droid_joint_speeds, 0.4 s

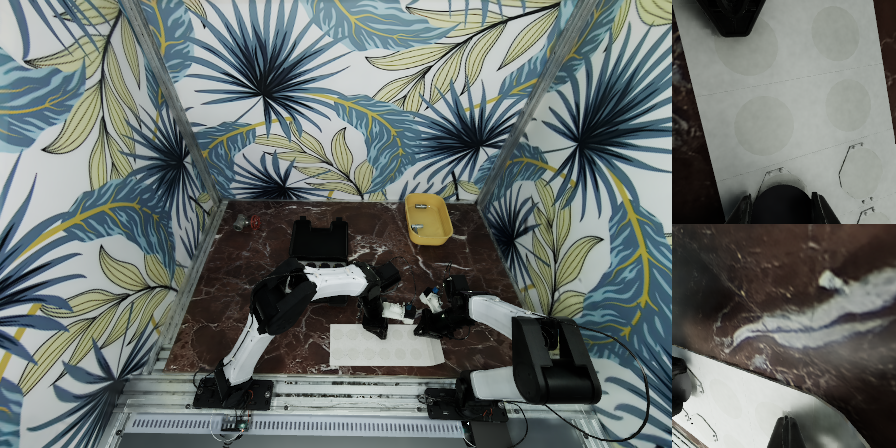R joints 2 79 29 -36 -31 5, 184 -208 14, 2 52 -86, -2 -86 -52, 0. L joints -56 124 89 -45 26 39, 180 -101 21, -31 -36 -88, -95 18 27, 33. Camera -145 32 870, 66 2 -75, 4 -100 1

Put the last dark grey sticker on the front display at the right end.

[0.00, -0.01, -0.01, 0.00, 0.01, 0.02, 1.00, 0.25, -0.34, 0.09, -0.38, -0.13, 0.14, 0.70]
